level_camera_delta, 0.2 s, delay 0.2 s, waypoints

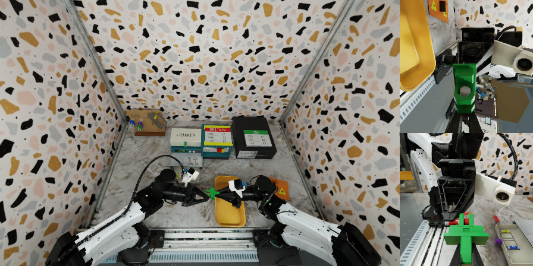R 86 695 237, -100 5 0, 0 2 100, 11. L 36 683 216, 97 24 -7, 24 -97 0, 9. Camera 905, 1 78 63, 100 -2 0

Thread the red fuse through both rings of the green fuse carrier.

R501500504501502500493 L499500499500499500493
